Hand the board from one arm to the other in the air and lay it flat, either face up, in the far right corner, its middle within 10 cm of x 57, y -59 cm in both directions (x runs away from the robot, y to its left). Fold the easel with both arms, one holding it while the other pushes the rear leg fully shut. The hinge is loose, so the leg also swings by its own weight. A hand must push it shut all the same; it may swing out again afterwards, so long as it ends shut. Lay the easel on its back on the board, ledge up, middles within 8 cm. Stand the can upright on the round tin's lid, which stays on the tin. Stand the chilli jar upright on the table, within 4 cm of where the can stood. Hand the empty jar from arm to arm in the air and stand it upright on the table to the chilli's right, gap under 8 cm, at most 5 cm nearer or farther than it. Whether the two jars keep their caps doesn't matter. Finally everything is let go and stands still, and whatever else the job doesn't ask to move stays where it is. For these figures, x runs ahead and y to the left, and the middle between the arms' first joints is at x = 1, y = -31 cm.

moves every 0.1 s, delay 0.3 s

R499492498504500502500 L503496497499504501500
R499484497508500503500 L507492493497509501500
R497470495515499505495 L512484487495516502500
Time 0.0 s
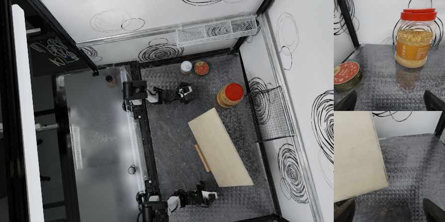C581 R575866184591538518516509402091 L545856338594519529530502405091

R498458496521498506495 L516476483493521502500
R495454496524498509494 L517475478491525504489
R490458499526496512500 L515479474490528507489
R485462501527495516484 L512483472490530509494
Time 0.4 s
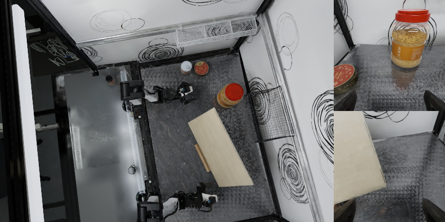C581 R575858181591537520514519403087 L547851336596520519520499402091

R482463502528495517486 L509483471489530510500
R480460503529495517493 L506481470489531510500
R478458503529495517500 L504478469489531509500
R476456503529495516500 L501476470489531509500
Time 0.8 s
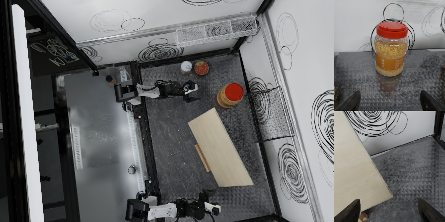C581 R574841177588537529511542410070 L553843332597524494496491401081

R475454504529495516500 L500477470490531509500
R473453505530495516500 L499479471490531509500
R473451505530495515500 L497480471489530509500
R472450505530495515500 L495479472489530509500
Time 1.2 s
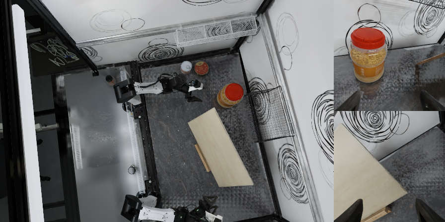C581 R570826174584538539505565424070 L557832325590527466470480407081

R472451506530495515500 L494477473488530508500
R473452507530495515500 L494475474488530507500
R473454507531495515500 L492476474488529507500
R475460507528495514500 L491481478489524506500
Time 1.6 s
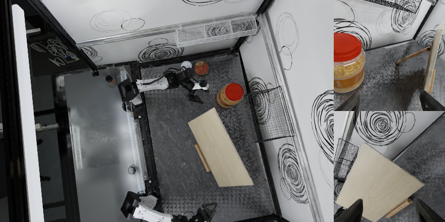C581 R564808171581534548498582443070 L560824318575528441448469420081

R478467508524495512500 L489487482491519505500
R482475509521495510500 L489492485492514504500
R485480508517495508500 L491494488494511503500
R488485507514496506500 L493494491495509502500
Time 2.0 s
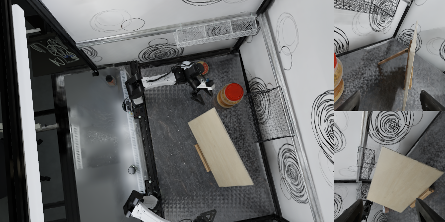C581 R559794170578530556490593464070 L560817313559525423434460436081

R490485507511497504500 L495494494497507500500
R490486507510497504500 L496495495497505500500
R491484505508497503500 L496497496498504500500
R492484504508497502500 L497497496498504500500
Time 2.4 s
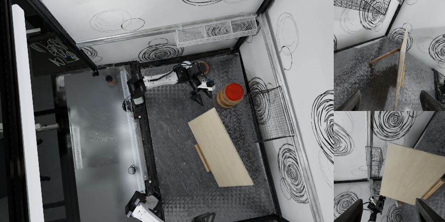C581 R556790170575527560484596476070 L559816312554523419432456442081

R493486504508497502500 L497497496498504500500
R492487505507497501500 L498497497498503499500
R493489505506498501500 L499498498
R494491505505498500500 L499499498
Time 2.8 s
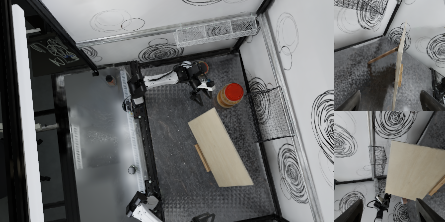C581 R555787170574526562481597482070 L559816311552523418431455444081

R495493505504498500500
R496493505503498500500
R496493505503498499500
R496493505503498499500
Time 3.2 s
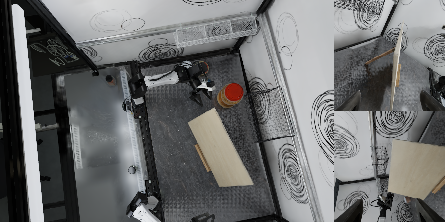C581 R554786170574525563480597484070 L558815310551521416429455446081

R496494504502498499500
R497495503
R498496502
hold
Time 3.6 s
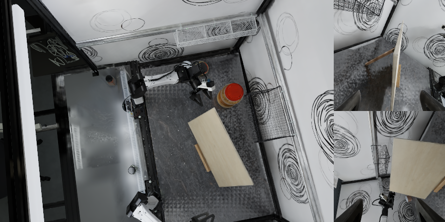C581 R554785171573524564480597487070 L558815310551521416429456446081

hold
hold
hold
hold
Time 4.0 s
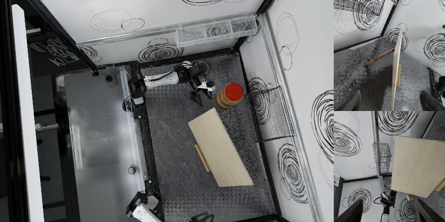C581 R553784171573523565481597487070 L558815310551521416429455446081

L504500492500502500493
L508501483500504499493
L514501471500507499486
L518502468500508498489
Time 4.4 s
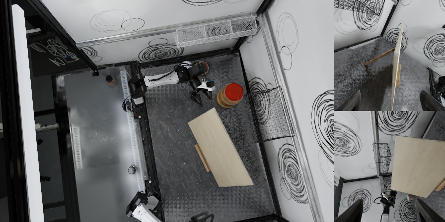C581 R553784171573523565481597487070 L558815310550521416429455446077

L517500478500505498494
L516497483500504497482
L516494486500503496482
L516494484501503496491
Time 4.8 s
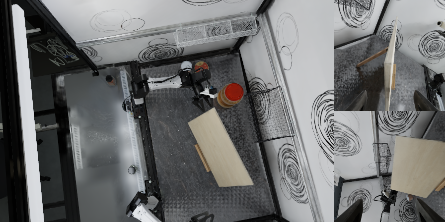C581 R553784171573523565481597487070 L561818298541520411424453455064

L514495484501503497500
L511496491501501497500
L511496495501500497500
L511496496501500497500
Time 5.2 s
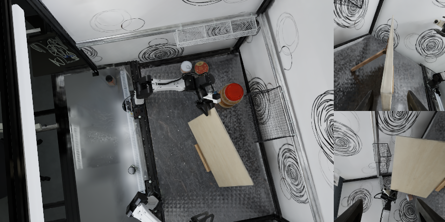C581 R553784171573523565481597487070 L564818293536519409421454459046

L511497495
L511497494501501498500
L511497494
L511497494501501498500
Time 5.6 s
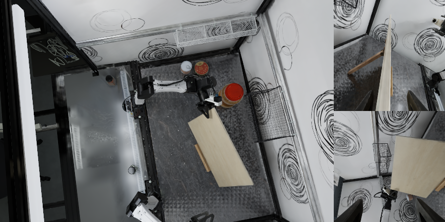C581 R553784171573523565481597487070 L565818290535519408420454461046

L509498496
L508498499
L507498501
L506497502
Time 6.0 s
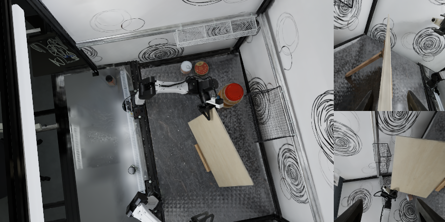C581 R553784171573523565481597487070 L567818287532518407419455463046

L506497502
L505498502
L503500502
L502501501
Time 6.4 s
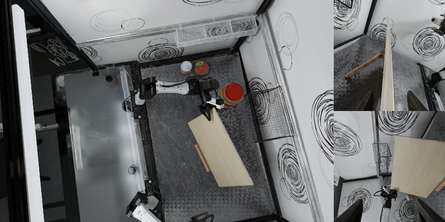C581 R553784171573523565481597487070 L567817287532518407419455463046

L501501501
hold
hold
hold
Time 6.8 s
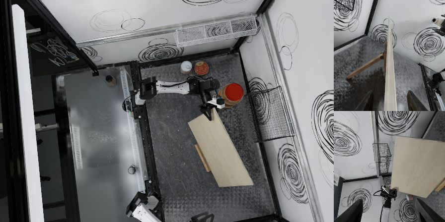C581 R553784171573523565481597487070 L568817288533519408419456462046

L500500500500500500460
L500500501500500500460
L500500500500500500476
L500501500500500500493
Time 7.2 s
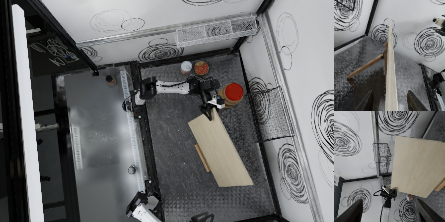C581 R553784171573523565481597487070 L568817288533519408419456462024

L500501500500500500493
L500500501500500500493
L500492500499500501493
L499484500498500503493
L499477500498500504493
L498470500497500504493
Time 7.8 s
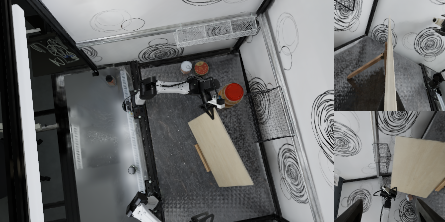C581 R553784171573523565481597487070 L568817288533519408419456462008

L496473499497501502493
L495478498497502500493
L494483497497503499493
L494483497497503498493
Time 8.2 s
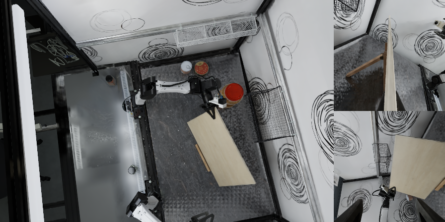C581 R553784171573523565481597487070 L569814288535521409422452460008

L494482497497503497493
L495482497497503496493
L495483497497503496493
L495483497497503495493
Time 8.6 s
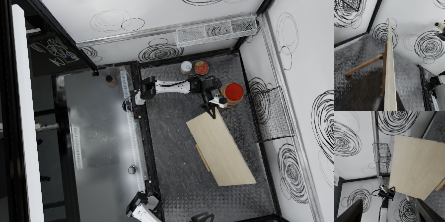C581 R553784171573523565481597487070 L569814288534522409424450459008

L495485498497503495493
L494487498498503495493
L494489498498503496493
L494492498499502498493
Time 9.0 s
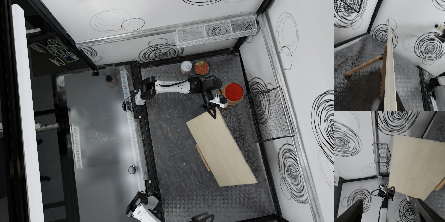C581 R553784171573523565481597487070 L570812288535521408424450460008

L495494499
L497498500
hold
L501504500
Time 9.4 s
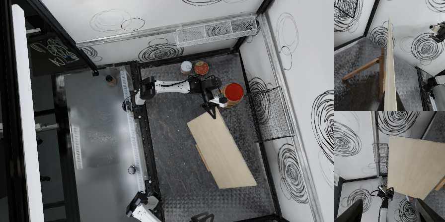C581 R553784171573523565481597487070 L568809287533518407421452463008

L501504500
L501505500
L501504501
L501504501
L501504501
L501504500
L501504500
L503501499499498505493
L505498498497496509493
R498495494499501500500 L508493495494494514493
R497490488498503500500 L510489493491493517493
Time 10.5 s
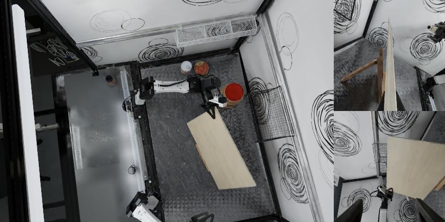C581 R553784171573523565481597487070 L568808287532517407421451463008

R495486484497504500500 L510485488489492519493
R493487486498504501500 L510483486488491520493
R493494493 L509482485487491520493
R494500500 L509480484487490519493
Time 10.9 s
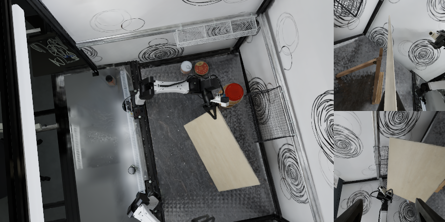C581 R553780167576524561482597485070 L569807286534516408432436463008

R495504504501499503500 L509479484486490518493
R497503504 L509479484486489518493
R498502503 L509480484485489517493
R498502502 L509481483485488517493
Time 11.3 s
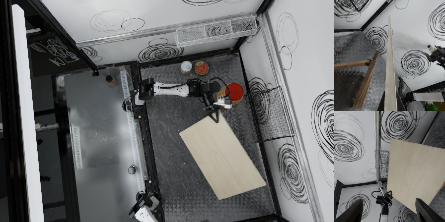C581 R552778164577525558481597484070 L570805280537514408451419468008

R499502502 L509481483484488516493
L510480482484487516493
L509478482483487515493
L509477481482486514493
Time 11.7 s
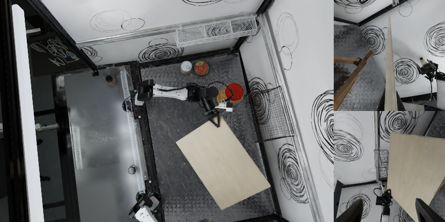C581 R552779164577526559480597484070 L570804273540511409473407477008

L507476481482486513493
L507475480481486512493
L505473479482486511493
L504473479483487508493
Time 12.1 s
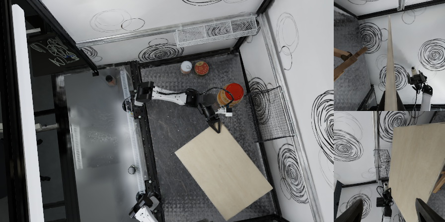C581 R552779164577526559479597484070 L570804265544509411495401488008

L504472482484488506493
L506472492487489501493
L506472496489490498493
L505472497491491495493
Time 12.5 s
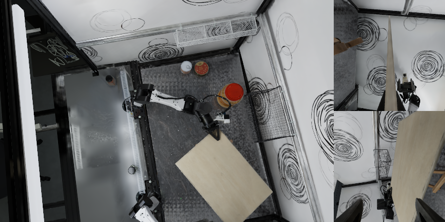C581 R552779165577526559479597484070 L568804255547507412514401499008

L504472496492492494493
L502472495492493493493
L501471495492494493493
L501471496492493492493
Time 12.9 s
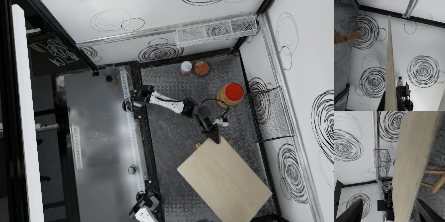C581 R552779165577526559479597484070 L568804252550507414521402504008

L502470497493493492493
L502470498493493492493
L503469501493493491493
L504469503494493490493
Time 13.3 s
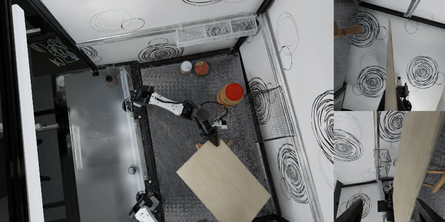C581 R552779165577526559479597484070 L566804248549507413525403506008

L505469505494493490493
L505469505494494490493
L504469505494494490493
L504469505494494489493
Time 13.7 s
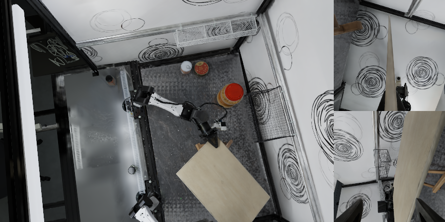C581 R552779165577526559479597484070 L566804247550507414526404507008

L504470504495494489493
L503474503495496490493
L502480502496497492493
L501487500498499494493
